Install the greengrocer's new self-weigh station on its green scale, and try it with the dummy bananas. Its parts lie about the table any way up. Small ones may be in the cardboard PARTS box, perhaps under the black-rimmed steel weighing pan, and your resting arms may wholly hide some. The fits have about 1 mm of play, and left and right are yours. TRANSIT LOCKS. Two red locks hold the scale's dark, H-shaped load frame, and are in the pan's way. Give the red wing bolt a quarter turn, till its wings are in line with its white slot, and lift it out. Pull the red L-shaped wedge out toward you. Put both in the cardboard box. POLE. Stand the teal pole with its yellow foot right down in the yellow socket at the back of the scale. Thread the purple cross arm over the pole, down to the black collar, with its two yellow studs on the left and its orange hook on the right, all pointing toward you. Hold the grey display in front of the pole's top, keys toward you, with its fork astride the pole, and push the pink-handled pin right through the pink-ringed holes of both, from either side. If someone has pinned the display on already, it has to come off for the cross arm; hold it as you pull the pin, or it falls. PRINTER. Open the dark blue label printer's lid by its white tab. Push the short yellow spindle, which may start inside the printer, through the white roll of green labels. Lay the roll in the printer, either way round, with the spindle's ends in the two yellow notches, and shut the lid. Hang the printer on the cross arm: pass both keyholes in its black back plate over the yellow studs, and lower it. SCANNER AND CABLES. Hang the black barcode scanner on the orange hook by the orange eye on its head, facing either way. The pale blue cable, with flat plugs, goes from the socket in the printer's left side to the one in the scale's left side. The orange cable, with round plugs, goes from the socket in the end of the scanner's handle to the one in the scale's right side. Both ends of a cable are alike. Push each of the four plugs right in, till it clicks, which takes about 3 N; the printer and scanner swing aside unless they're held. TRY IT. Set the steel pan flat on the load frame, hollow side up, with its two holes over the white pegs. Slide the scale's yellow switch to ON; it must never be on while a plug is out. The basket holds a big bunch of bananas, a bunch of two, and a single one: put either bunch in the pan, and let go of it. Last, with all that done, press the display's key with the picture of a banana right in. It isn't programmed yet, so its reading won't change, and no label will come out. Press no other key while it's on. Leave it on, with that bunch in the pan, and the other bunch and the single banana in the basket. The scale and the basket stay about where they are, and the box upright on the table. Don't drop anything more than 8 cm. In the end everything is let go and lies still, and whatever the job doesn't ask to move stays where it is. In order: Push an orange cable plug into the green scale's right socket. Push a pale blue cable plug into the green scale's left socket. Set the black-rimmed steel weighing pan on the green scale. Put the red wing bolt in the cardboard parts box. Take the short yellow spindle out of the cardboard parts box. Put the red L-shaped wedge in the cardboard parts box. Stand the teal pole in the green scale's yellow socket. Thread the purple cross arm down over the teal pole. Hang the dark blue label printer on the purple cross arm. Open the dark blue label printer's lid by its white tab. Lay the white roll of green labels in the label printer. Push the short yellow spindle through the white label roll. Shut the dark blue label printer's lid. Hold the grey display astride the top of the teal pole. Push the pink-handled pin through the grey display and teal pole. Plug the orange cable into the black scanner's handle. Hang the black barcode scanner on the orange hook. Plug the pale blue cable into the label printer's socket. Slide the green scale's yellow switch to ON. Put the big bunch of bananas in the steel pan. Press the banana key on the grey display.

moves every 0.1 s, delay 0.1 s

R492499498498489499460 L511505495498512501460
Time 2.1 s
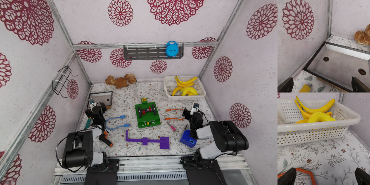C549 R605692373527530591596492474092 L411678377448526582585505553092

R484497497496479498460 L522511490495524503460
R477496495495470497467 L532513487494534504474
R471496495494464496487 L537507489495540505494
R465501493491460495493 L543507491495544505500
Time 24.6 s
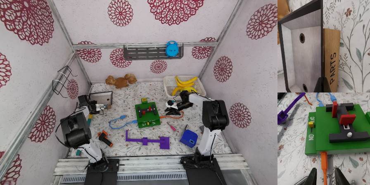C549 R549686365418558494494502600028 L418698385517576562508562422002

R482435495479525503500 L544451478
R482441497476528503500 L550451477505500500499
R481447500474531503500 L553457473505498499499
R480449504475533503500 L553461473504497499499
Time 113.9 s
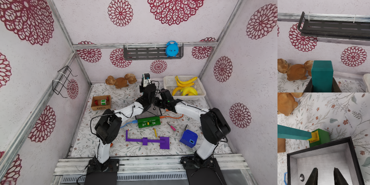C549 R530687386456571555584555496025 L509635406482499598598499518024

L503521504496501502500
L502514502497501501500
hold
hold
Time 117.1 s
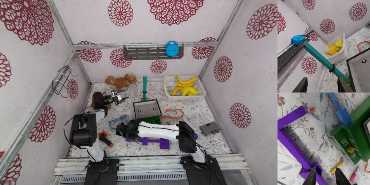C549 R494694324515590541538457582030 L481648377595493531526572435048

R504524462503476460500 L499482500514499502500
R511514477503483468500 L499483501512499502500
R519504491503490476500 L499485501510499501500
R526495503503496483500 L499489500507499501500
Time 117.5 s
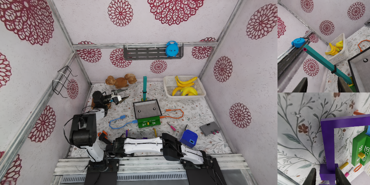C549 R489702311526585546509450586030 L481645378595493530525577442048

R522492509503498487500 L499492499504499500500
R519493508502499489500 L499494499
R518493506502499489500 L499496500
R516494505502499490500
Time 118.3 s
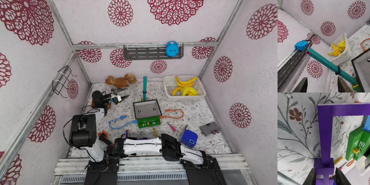C549 R492700313531581549504447585030 L481644377595492530524580445048

R509500499499500495500
R509500499499500495500
R509500499499501495500
R508500499499501496500
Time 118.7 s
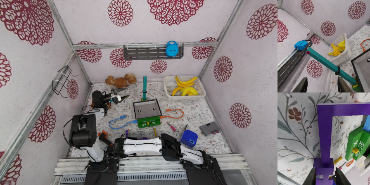C549 R493700314532581549504447585030 L481643377595492530525579445048

R508500498499501496500
R508499498499500496500
R508499498499500496500
R508499498499500496500
R508499498499500496500
R507503501500501496500
R506507504500501496500
R507511507500501496500
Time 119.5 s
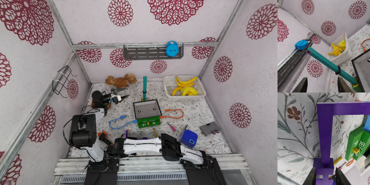C549 R493701314533581549503447585030 L481643377595492531525579445048

R507514509500500496500
R506514510
R501514509
R496513509501499504500
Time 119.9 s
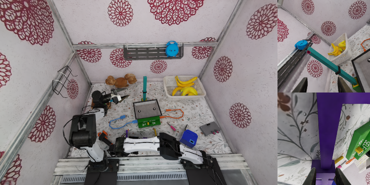C549 R499705316541578548500448585030 L481643377595492531525579445048

R490511508501499507500
R485510509502499510500
R481510509502499512500
R479511510503499513500
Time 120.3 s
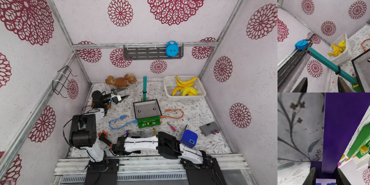C549 R503708317546576546496449586030 L481643377595492531525579445048

R476510510503499515500
R473508509503498516500
R471507508504498517500
R469505507504498518500
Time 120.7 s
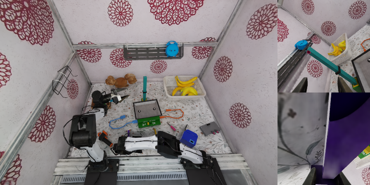C549 R505709318548575546495450586030 L481643377595492531525579445048

R469504507504499518500
R469504506503499518500
R470503506503499517500
R473502506503499516500
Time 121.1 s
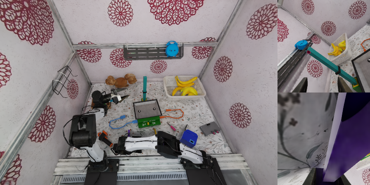C549 R504710318546576547496449586030 L481643377595492531525579445048

R476500505503499514500
R480500504502500512500
R484501502502500509500
R488503501501500506500
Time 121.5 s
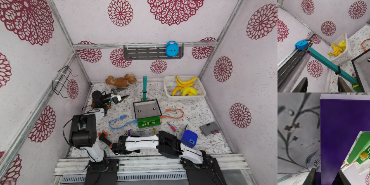C549 R499710319538579548500448585030 L481643377595492531525579445048

R492502501501500504500
R496501500
R498501500
hold
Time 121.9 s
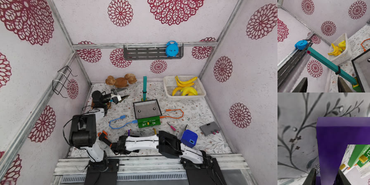C549 R497710320535580549502447585030 L481643377595492531525579445048

hold
hold
R501500499500500499469
R501500499500500499469
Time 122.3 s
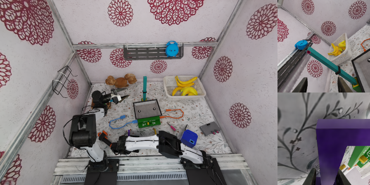C549 R497710320535579550502446584018 L481643377595492531525579445048

R501500499499500499483
R501500498499500499483
R501500498499500499483
R501484496499499501490
R502467494499497503490
R502448488500491508490
R504433483501485512490
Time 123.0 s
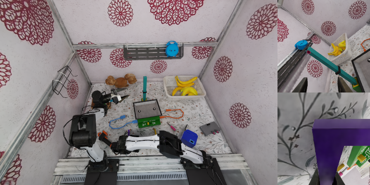C549 R497705319532581550503447585018 L481643377595492531525579445048

R505428474501478516490
R502431470502473520490
R498436470502471522490
R495438472503470523490
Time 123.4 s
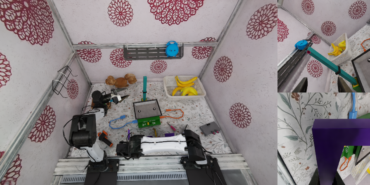C549 R501680309503584553494447584018 L481643377595492531525579445048

R491441478504470524490
R490443483504469525490
R489448494504469525490
R486451501503467527490
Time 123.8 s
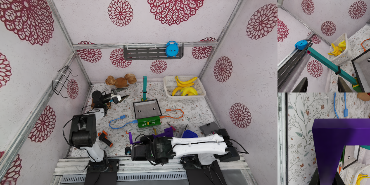C549 R503663303472581552484443581018 L481643377595492531525579445048

R483453509503466528490
R481453515504466529490
R477451514505465530490
R475449511505464531490
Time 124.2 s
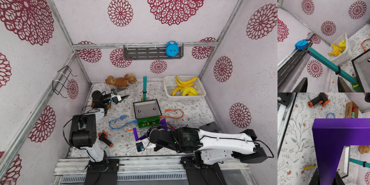C549 R507650309440570538476439575018 L481643377595492531525579445048

R475448508506463531490
R476446505506464531490
R478445502507464532490
R480444500507464532490
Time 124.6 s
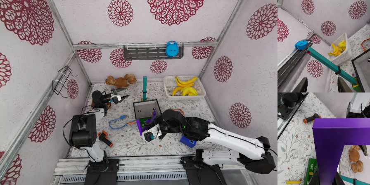C549 R506640316419555521473434570018 L481643377595492531525579445048

R483450505507466530490
R486455509508468528490
R486473521508473523490
R487485531508477520490
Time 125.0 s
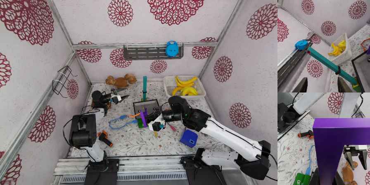C549 R505633323408538502473430565018 L481643377595491531525579445048

R488496542509482516490
R489504549510486514490
R490507554511489512490 L513513487
R491506556512490512490 L525525475
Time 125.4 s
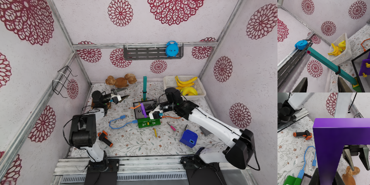C549 R504642340406534495471431566018 L481644377595491531525580445048

R492494537513491512490 L536537464
R493485517512491511490 L542536459
R493478500512491511490 L527519473505499500500
R493476497511492510490 L512504487506497499500
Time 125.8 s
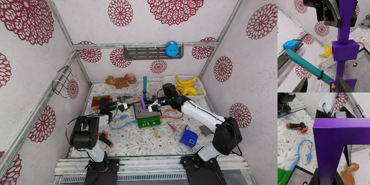C549 R504647350405532495472429565018 L492656367596494529523576439048

R494479498510493509490 L501494497507496499500
R494481499509494508490 L499495497505497499500
R495482500508495507490 L500497495504499500500
R496487501506496505490 L501498494
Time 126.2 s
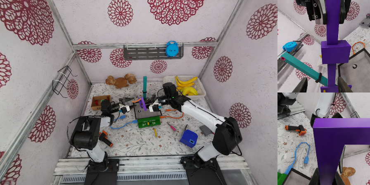C549 R503642349404527492473424559018 L494656366595492531525578443048

R497493501504498503490 L501498495
R498500502 L501499496
R499504502 L501500498
R500505502
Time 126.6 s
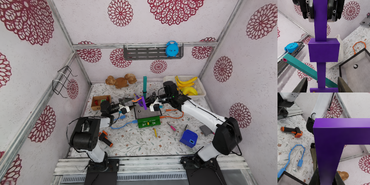C549 R503640350403524490475420555018 L493656365595492531525580445048

R500504501
R500503501
R501503501
R500503501
R500503501
R500503500
R501503501
R501502501 L506501504
R501502500 L513501509
R500502500 L517502512
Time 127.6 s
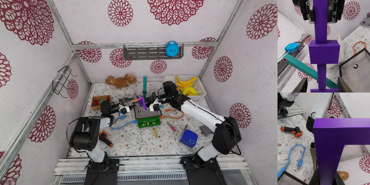C549 R503640350403524490475421555018 L495656365595492531525580446048

R500502500 L517502515
R501502500 L514505517
L509505514497499500500
L508505512
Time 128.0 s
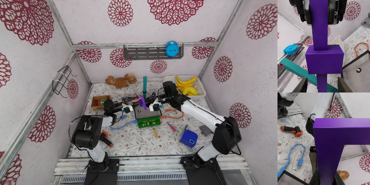C549 R503640350403524491475421556018 L499656368595491530525581446048

L508504511
L509504512
L510504512
L510505512
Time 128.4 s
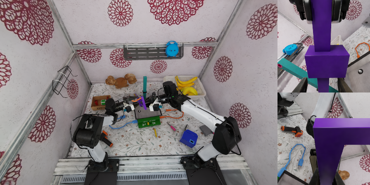C549 R503641350404525491475421556018 L501656369595491531525580446048

L508505510
L506505509
L504505508
L503505507
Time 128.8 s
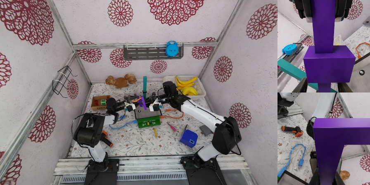C549 R503641350404525491474421556018 L502656370595491531525580446048

L503504507
L503504506
L503504505
L502503503
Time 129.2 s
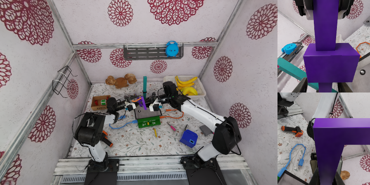C549 R503641350404525491474421556018 L503657371595492531525580445048

hold
hold
hold
L500499500500500500460
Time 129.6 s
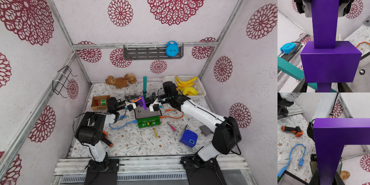C549 R503641350404525491474421556018 L503657372595492531525579444048

L500500500500500500460
L500500500500500500472
L499499500501499500484
L499499500501499500484
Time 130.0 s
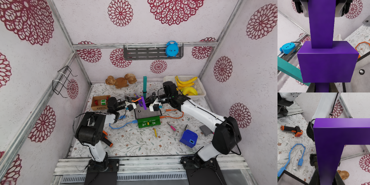C549 R503641350403525491475421555018 L503657372595492531524579444018

L499499500500499500484
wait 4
R500500499499500500524
R500500499499500500524
R500500499499500500520
L500497497
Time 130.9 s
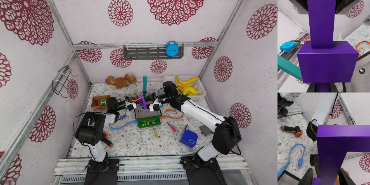C549 R503641350403525491475421555040 L503658373594493532525579444018

L500496496
L500496496
L500497496
L500497496
R516496501 L501497497
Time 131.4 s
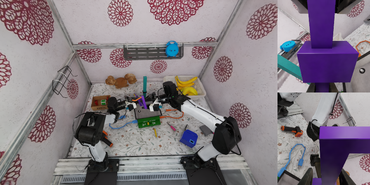C549 R503641350404525491475421556040 L503658372594493533525579444018

R532493503 L501498498
R545490503 L501498498
R551489502 L501498498
R547490497502498500500 L500488505503494503490
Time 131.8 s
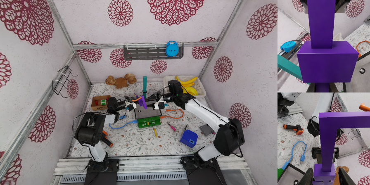C549 R514639353403524493476422558040 L503657372594493533525579444018

R543490495502496500500 L500477511504487506490
R538489494503496500500 L500466518505479509490
R535489493503496500500 L499462527504473512490
R522495492501496500500 L496464535503467514490
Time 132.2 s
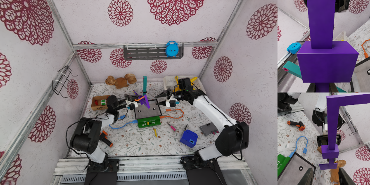C549 R528636354403525494476421556040 L504646373590494543527585455018

R511501492499496500500 L493469540501463516490
R502505494498496500500 L491474541500460517490
R500504498498497500500 L489474541500458518490
L486476540500458518490
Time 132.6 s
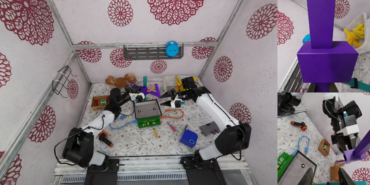C549 R530635352404525492475421555040 L506633381576500565528590467018

L483477539502457519490
L481480538503457519490
L481486539503456519490
L482493540502456519490
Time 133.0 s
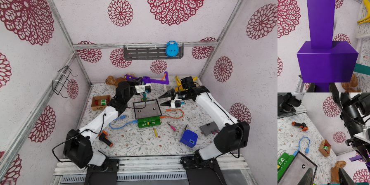C549 R530636352404525491474421555040 L505620391544504590523596484018

L481494539503455520490
L480492534504457519490
L480488530505459517490
L481493522505466514490
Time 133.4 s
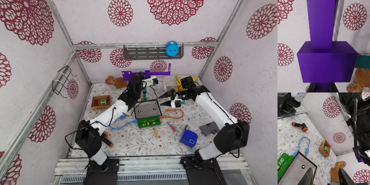C549 R530636352404525490474421555040 L503619400512506599510599493018

L483498517504472510490
L487507510503481507490
L492510508503488503490
L496505505503493500490
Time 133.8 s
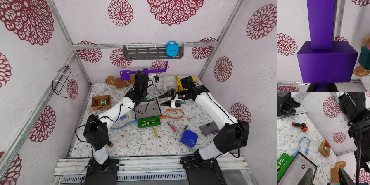C549 R530636352404525490474421555040 L499620405487503599498600496018

L498504504503495499490
L500505505502497499490
L501506505
L502507505
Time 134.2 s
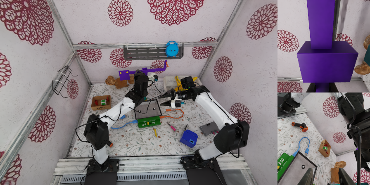C549 R530636352404525490474421555040 L498619405485501599499600499018

L502508505
L502508505
L502507503
L501504502
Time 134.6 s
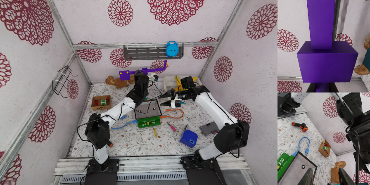C549 R530636352404525490474421555040 L498621406483501599499600499018

hold
hold
hold
hold
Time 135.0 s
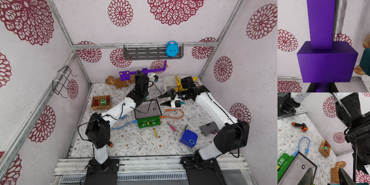C549 R530636352404525490474421555040 L498622406483501599499600499018

hold
L501502499
L502505498499500500490
L502505498
L501504499
L500503500
L499503500
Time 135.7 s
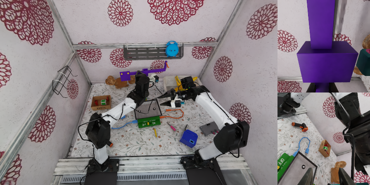C549 R530636352404525490474421556040 L499622405483501599499600499018

L499503500
L499503500
L499503500
hold
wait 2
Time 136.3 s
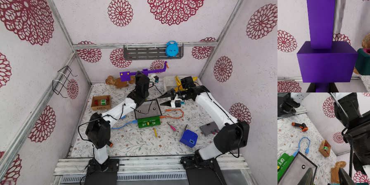C549 R530636352404525490474421556040 L499623405483501599499600498018

hold
L499503500
L499505500
L499507500
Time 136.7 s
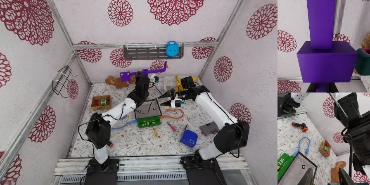C549 R530636352404525490474421556040 L499624405483502599499600498018

L500505500
L500504500
L500503500
L500505500
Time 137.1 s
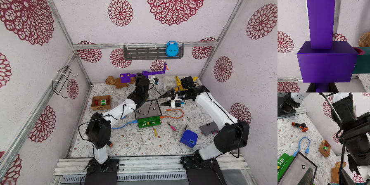C549 R530636352404525490474421556040 L499627405483503599498600497018

L501505500
L501505500
L501505501
L500506501
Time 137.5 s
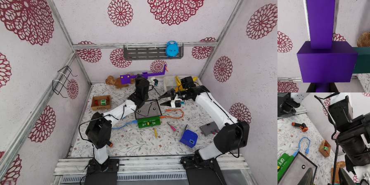C549 R530636352404525490474421556040 L499630405483503599498600497018

L501507501
L501505501
L501502501
hold
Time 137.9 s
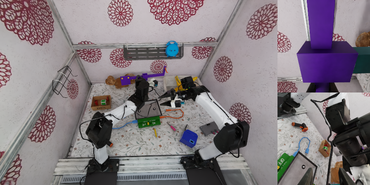C549 R530636352404525490474421556040 L499632405483503599498600497018

L501498501
L501498501
hold
hold
